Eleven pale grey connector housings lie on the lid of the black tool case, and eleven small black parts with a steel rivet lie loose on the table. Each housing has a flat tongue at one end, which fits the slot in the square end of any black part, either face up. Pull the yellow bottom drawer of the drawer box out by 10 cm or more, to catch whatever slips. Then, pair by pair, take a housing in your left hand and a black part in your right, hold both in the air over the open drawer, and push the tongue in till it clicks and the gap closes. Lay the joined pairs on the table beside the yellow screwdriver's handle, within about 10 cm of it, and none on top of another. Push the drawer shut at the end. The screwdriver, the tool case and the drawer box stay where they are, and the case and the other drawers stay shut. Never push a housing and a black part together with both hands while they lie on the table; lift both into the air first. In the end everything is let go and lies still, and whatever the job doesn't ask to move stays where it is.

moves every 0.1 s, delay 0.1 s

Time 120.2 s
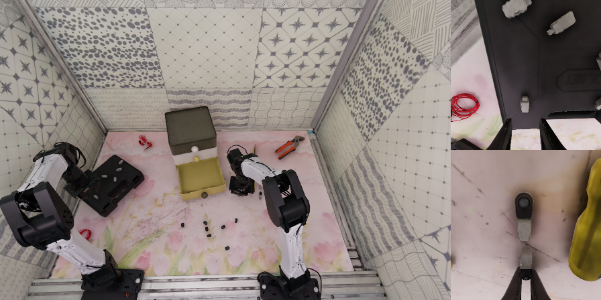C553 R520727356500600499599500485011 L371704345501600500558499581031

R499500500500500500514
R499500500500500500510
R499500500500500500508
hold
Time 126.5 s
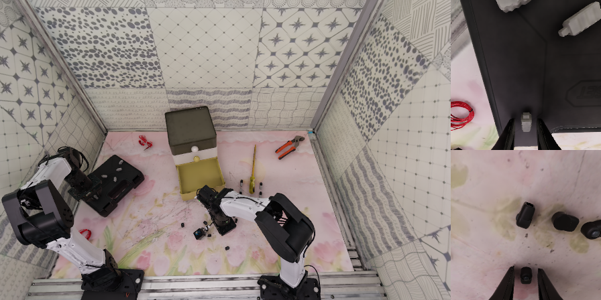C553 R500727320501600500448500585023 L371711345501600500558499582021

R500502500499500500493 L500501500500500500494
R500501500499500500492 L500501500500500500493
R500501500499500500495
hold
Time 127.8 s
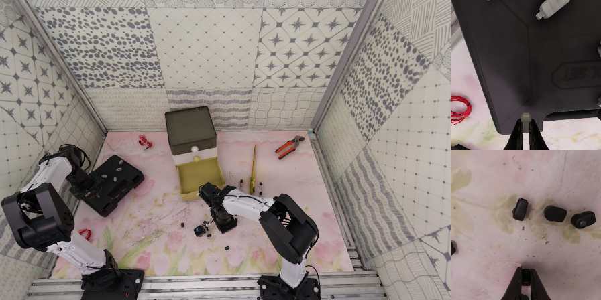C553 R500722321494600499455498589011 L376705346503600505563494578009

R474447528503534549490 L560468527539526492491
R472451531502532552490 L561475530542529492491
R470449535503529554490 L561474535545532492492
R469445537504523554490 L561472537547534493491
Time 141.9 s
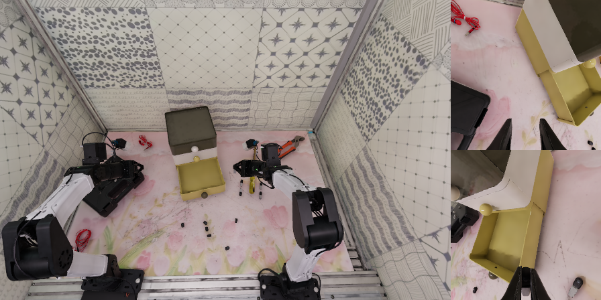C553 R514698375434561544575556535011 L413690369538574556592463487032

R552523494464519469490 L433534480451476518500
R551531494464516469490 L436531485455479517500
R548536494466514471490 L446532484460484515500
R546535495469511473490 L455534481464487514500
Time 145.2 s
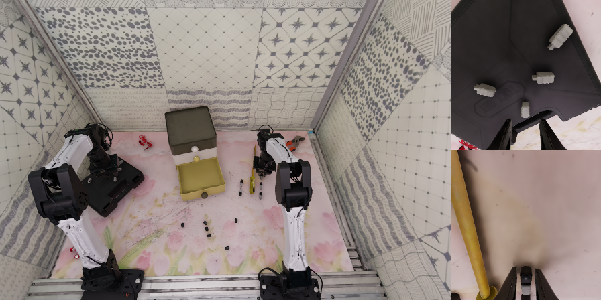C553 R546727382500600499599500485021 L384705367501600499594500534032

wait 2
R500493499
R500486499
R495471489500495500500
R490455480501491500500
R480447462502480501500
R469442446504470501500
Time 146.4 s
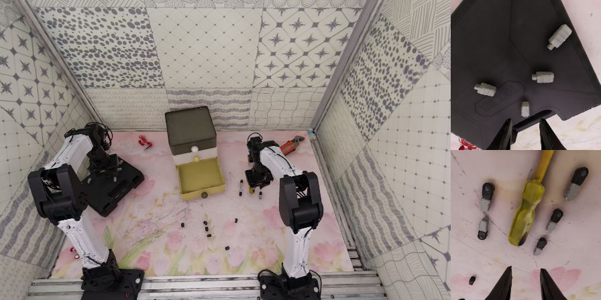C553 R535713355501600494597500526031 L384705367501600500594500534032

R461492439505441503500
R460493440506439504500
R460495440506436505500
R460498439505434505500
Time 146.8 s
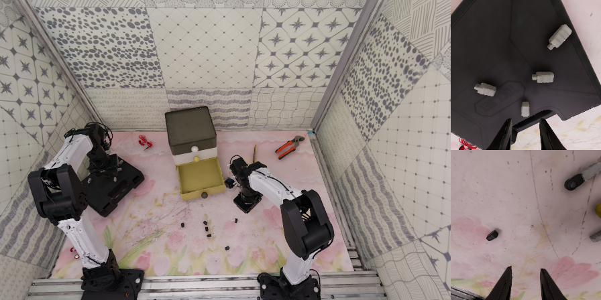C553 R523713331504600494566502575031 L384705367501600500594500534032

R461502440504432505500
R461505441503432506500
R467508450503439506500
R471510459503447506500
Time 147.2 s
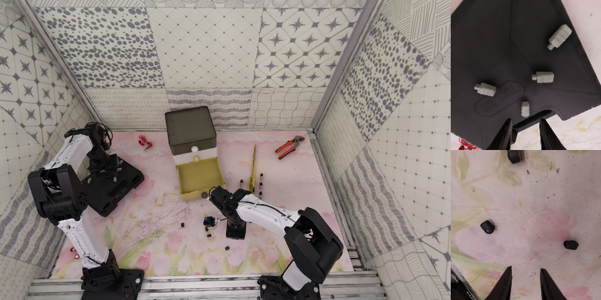C553 R512717309505600497503503600031 L384705367501600500594500534032

R479509476503463506500
R484508488502474506500
R489502498502485505500
R492499500502491504500
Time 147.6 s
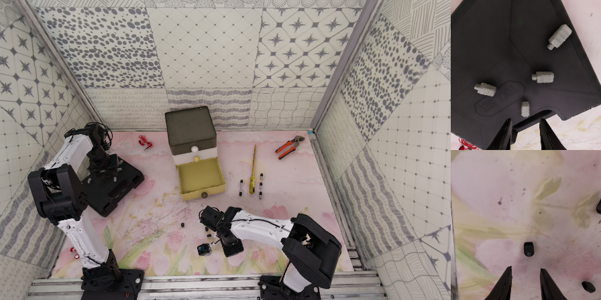C553 R507721300504600499467502594031 L384705367501600500594500534032

R494497499501494503500
R496497498500495503500
R497497497500496502500
R497497497500496502500
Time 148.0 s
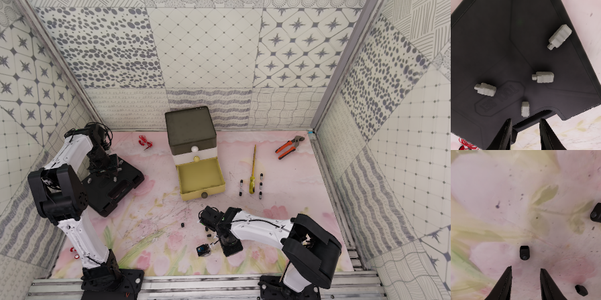C553 R506721301502600500464501593031 L384705367501600500594500534032

R498497497500497502500
R498497498
R498497499
R498497499
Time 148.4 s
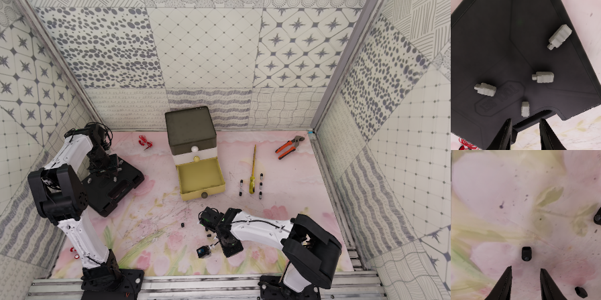C553 R506721300502600500461501592031 L384705367501600500594500534032

R498498499
hold
hold
hold
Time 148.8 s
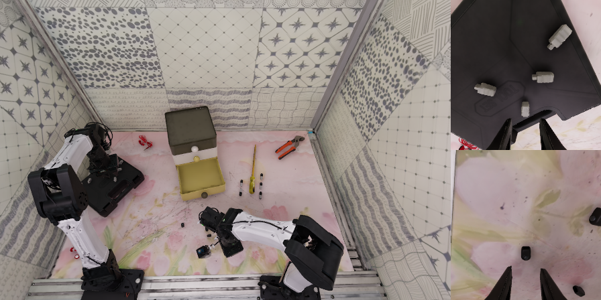C553 R506721300500600500461500592031 L384705367501600500594500534032

hold
R500504500 L500504500
R500508500 L500508500
R500508500 L500508500
R500509501 L499508501
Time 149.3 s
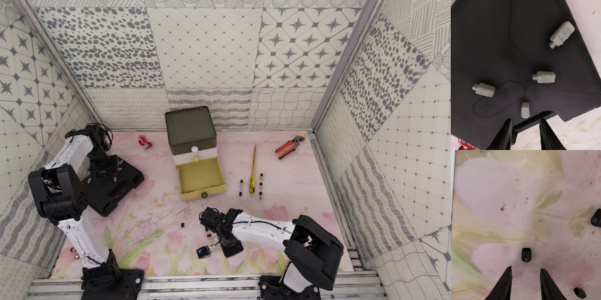C553 R506721300500600500461500592031 L384706366501600499594500534032

R499510501 L499508503
R500513500 L499510502
R501512500 L499509502
R501512500 L499509502
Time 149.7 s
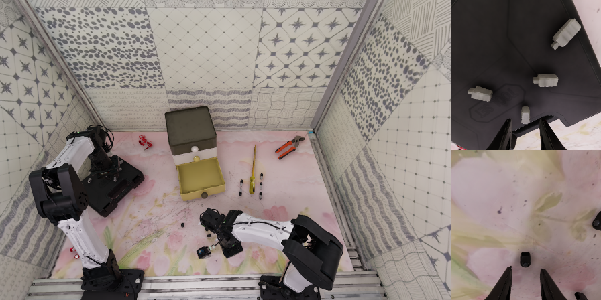C553 R505723300499600501461499592031 L384708366501600499594500534032

R500512500 L499510503
R500511500 L499509502
R501509500 L499507502
R501506500 L499505502
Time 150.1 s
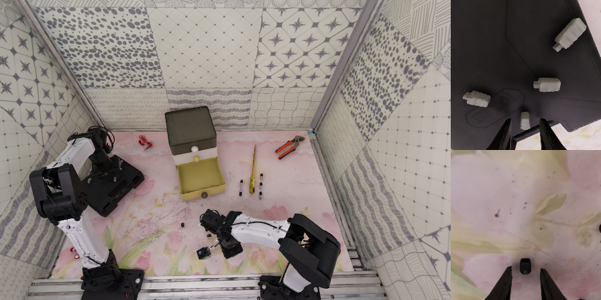C553 R505725300499600501461499592031 L384709366501600500594500534032

R501505500 L499504501
R502505500 L499504501
R502505499 L499504501
R502504499 L499504500
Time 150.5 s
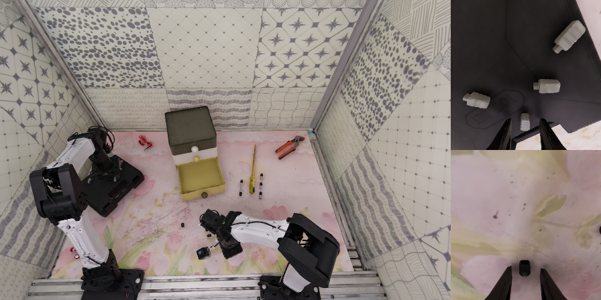C553 R505726300499600501461499592031 L384709367500600500594500534032

R501503500 L499504500
L499504500
L499504499
L499504499
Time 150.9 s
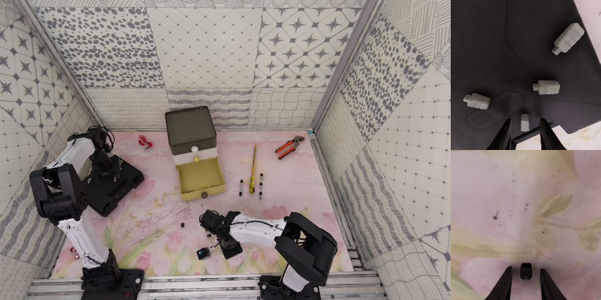C553 R505727300500600500461500592031 L384709367500600501594499534032

L499504499
L500504499
L500502499
hold
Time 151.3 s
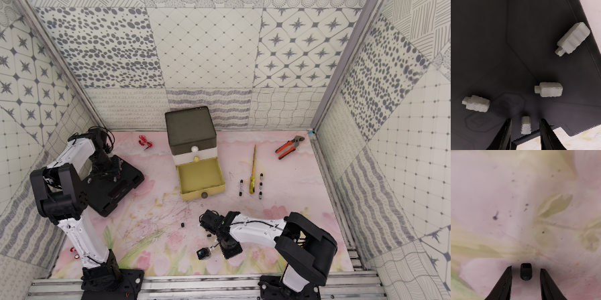C553 R505727300500600500461500592031 L384710367501600500594500534032

hold
hold
R500500500500500500488 L500501500500500499485
R501501500500500500488 L500502500500500499485
R500501500500500500487 L500502500500500500486
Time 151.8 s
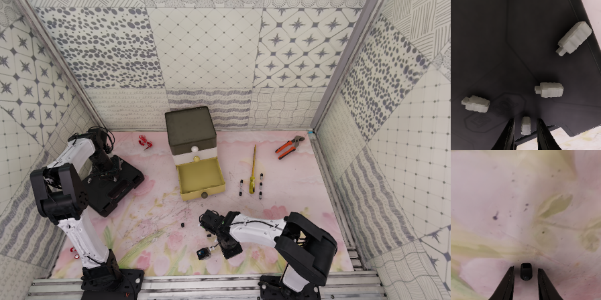C553 R505727300500600500461500592023 L383710367501600500594500534021

R501502500500500500493 L501502500500500500493
R501502500500500499492 L501502501500500500493
R501501500500500500495
hold
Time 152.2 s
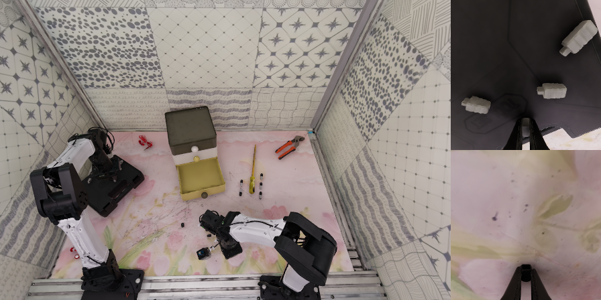C553 R505727300500600500461500592012 L383711367501600499594500534009

hold
hold
R500495500500500500489 L501494501500500500491
R500490500500500500489 L501488501500501500491
R499477503499504503490 L508476501503502499491
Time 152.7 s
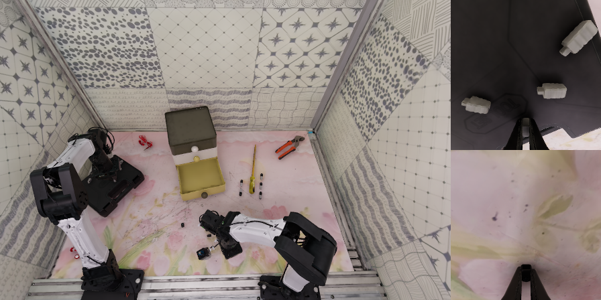C553 R505727300500600500461500592011 L383711367501600499594500534009

R498465506499508506490 L515465502507503498492
R490452515497517517490 L530455505517505493492
R484445521495525527490 L543445509528508489492
R479446529493531537490 L554442513540511485492
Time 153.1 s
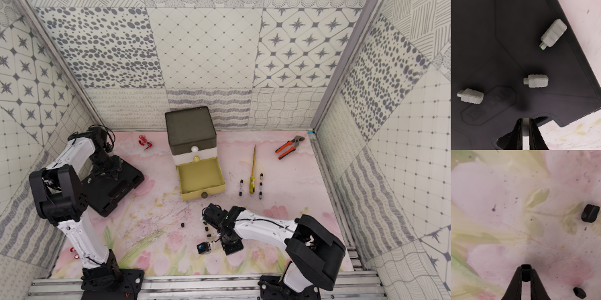C553 R505719303492600499469499595011 L388706367504600505595495532009

R472449535493532544490 L559444520548514482492
R467452543496529548490 L561450522551518481492
R464454549499525550490 L563452524552521481492
R465455551502519550490 L564451523553524482492
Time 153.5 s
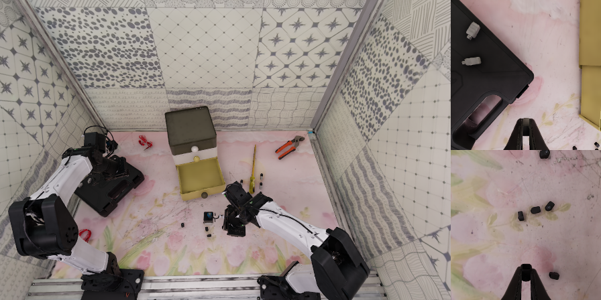C553 R501707315456590503504499600011 L405695366522590539595471514009

R465452555506514551490 L565447521554527482492
R466450556510507550490 L565443518555530483492
R468450557512502548490 L566440515556532484492
R471456554511496544490 L567438511557535485492
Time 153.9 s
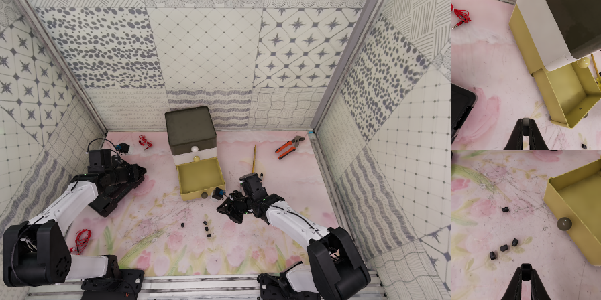C553 R495700330424563515523504597011 L423691366548563561587456478009

R474460550512492541490 L567437505558537486492
R477467547510488537490 L565444501555538488492
R479471547509485533490 L564455496551538489492
R477469551510483528490 L562465494545537490492
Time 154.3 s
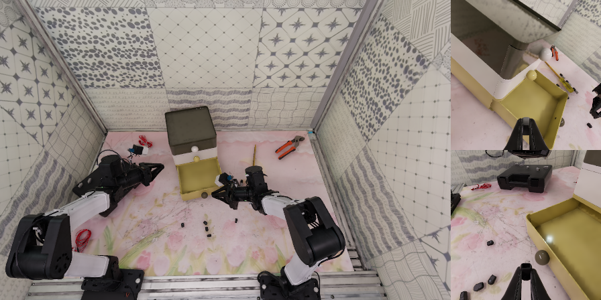C553 R490700345407535513518512598011 L443685368575529559566462435009

R476469552511482525490 L561471493541535491492
R473466544512481520490 L557471493536532492492
R472468536511481516490 L554467496534530492492
R473469521509483512490 L545464498531524493492
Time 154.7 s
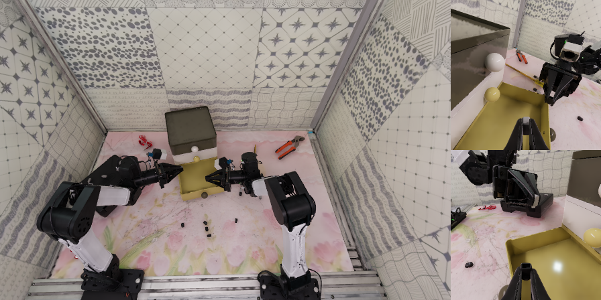C553 R482698363401513501502509600011 L461688367593510535537475410009

R475473511507485509490 L537470497526519494492
R479480499504488505490 L525476496519513496492
R482484496502491503490 L517481497514509497492
R489489497501495502490 L509483499511505497492
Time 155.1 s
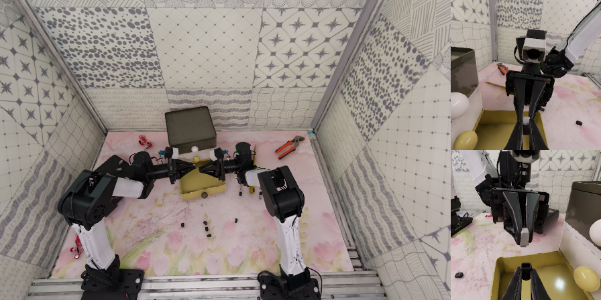C553 R476692367401505488489502599011 L473684367598501519519489402009

R494492500501497501490 L505484499510503497492
R494493500 L504486498508503498492
R494493501 L504486498507503498492
R494493501 L503486498507502498492
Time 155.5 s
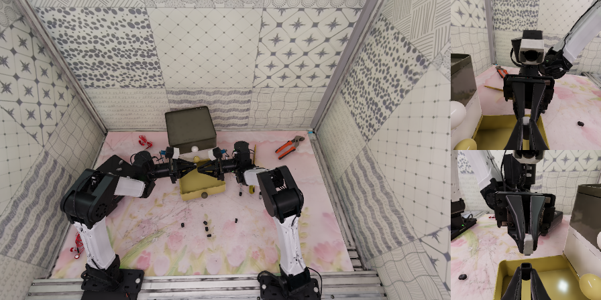C553 R475692367401505486486503599011 L473684367598500517517492402009

R494493501502499501490 L503486499507502498492
R495494501 L503488499506502499492
R497495501 L503491499504502499492
R499498501 L501494500
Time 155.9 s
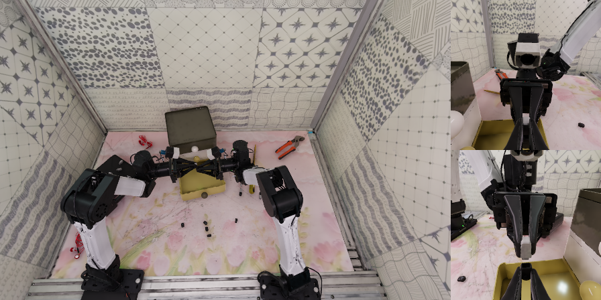C553 R473690367401505485485502599011 L474682367599498515515496401009

L499495501
L499497501
L499497501
L499498501
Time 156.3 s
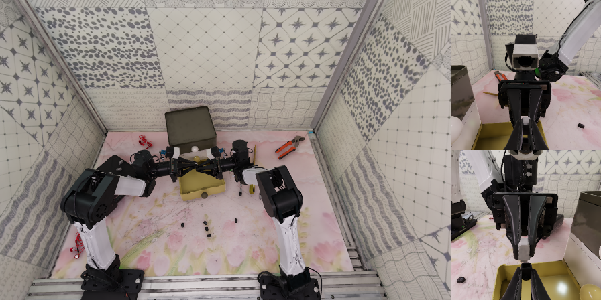C553 R473690367401504485485501599011 L475681366599498515515498401009

L499498501
L499498501
L499498501
L499498500
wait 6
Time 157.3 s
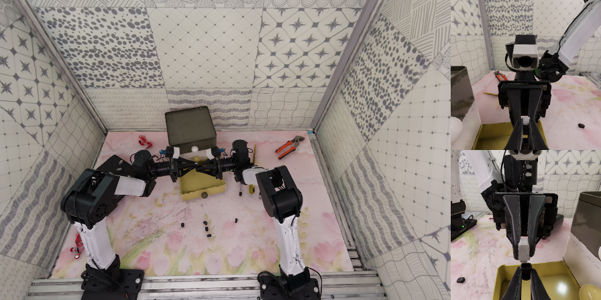C553 R473690367401504485485501599011 L475681366599497515515498401009

hold
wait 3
R501498499 L500504500
R501496498 L499506500
R501495498 L499508500
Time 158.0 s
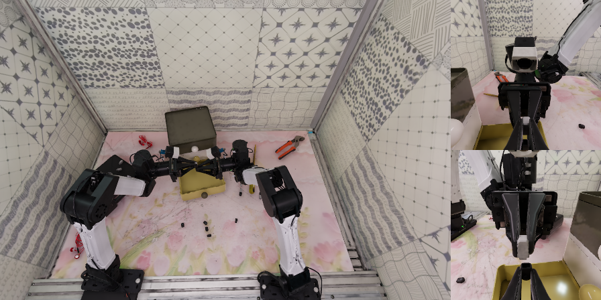C553 R473690367401504485485501599011 L475680366599497515515499401009

R500493498 L500510500
R500484498503499501490 L500520499493500502492
R500476498507499503490 L500530498488501503492
R500465497512498505490 L500540496483501505492
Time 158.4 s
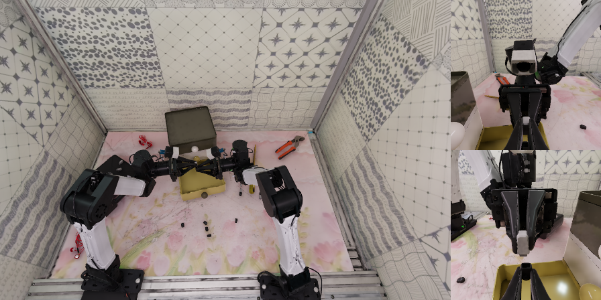C553 R473690367401504485485502599011 L475679366599496515515501401009

R500455497516497506490 L500550494478501506492
R500446495519497507490 L499557491475502507492
R500436495523497509490 L499563488472502508492
R500426494528496511490 L498569484468503509492
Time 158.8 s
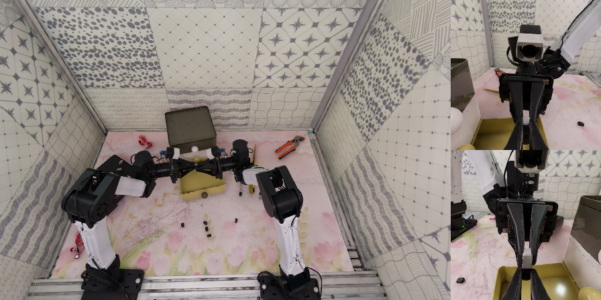C553 R473689367401504484484500599011 L474683367599499516515495401009

R500415492533495512490 L498579480463503511492
R500437495524497509490 L499558487473502508492
R500458498515498506490 L500537493483502505492
R501478499506500502490 L500516497493501502492
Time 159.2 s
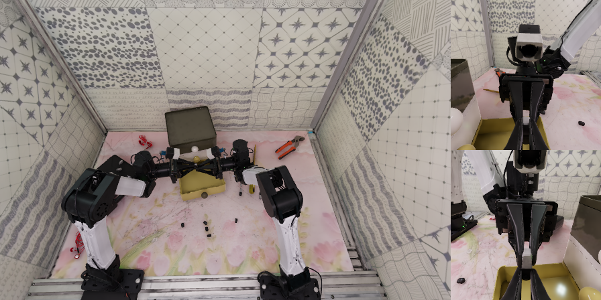C553 R473689367401504484484500599011 L474683367599499515515496401009

R501499500498501499490 L500496501503500499492
R501498500 L500497501
R501497500 L500498500
R501497499
R501496499
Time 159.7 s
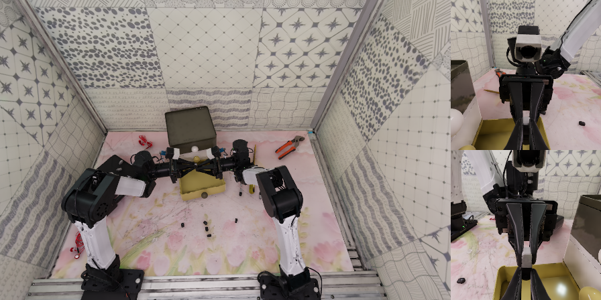C553 R473689367401504484484500599011 L474683367599498516515497401009

R501496499
R500496499
R500494499
R500493499
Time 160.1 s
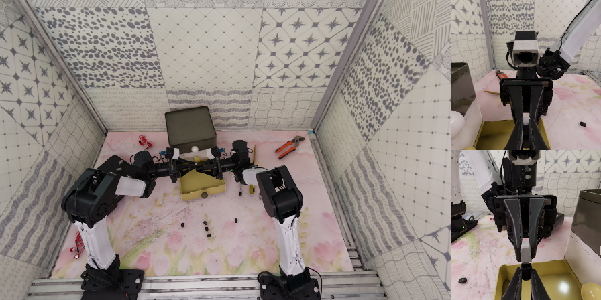C553 R473690367401505485485503599011 L474682367599498516515499401009

R501492499
R500493499
R500494499
R500497500
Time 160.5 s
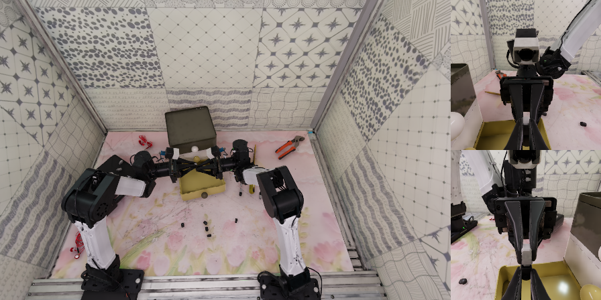C553 R473689367401504485485503599011 L474682367599497516515499401009

R500497500 L501502500
R500498500 L501502500
R500498500 L500502501
R500498500 L500502501
R500498500 L500502500
R500498500 L500502500
R500498500 L500502500
L500502500
L500502500
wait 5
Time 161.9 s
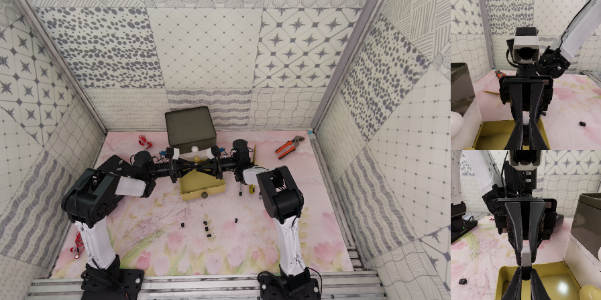C553 R473688366401504485485502599011 L474682366599498515515498401009

hold
hold
L500500501500500500524
L500500501500500500524
L500500501500500500518
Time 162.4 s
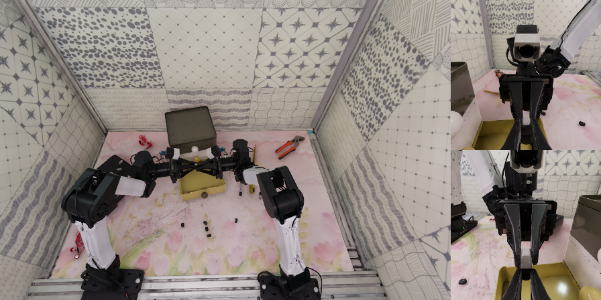C553 R473688366401504485485502599011 L474682366599498515515498401022

hold
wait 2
R503501501499501499490 L496498500
R506502501499502499490 L492496499501498499500
R514503503496506498490 L480494498497494500500
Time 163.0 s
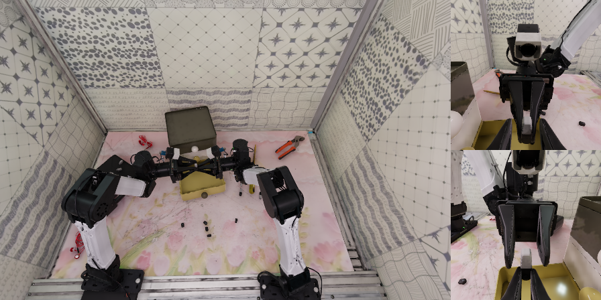C553 R473688366401504485485501599011 L474682367599498515515498401031

R522506505492510497490 L467492498493489500500
R532516509479521491490 L453495497481482501500
R537524514468530486490 L447499498470476501500
R540533513456537479490 L444510499457470501500
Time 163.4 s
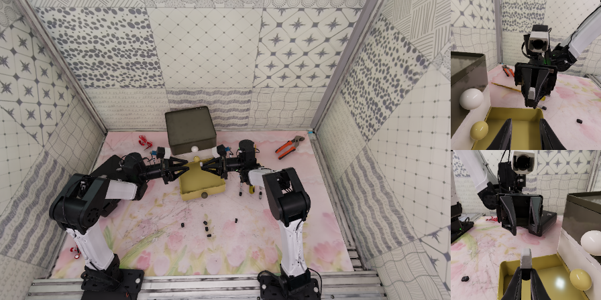C553 R480687368400507495496508600011 L464681366596501527526488404031

R542540512448541475490 L442522499448466500500
R544545507445541472490 L441528498444464499500
R546551501443540471490 L440531496443463497500
R549554497444539469490 L441532494445462496500
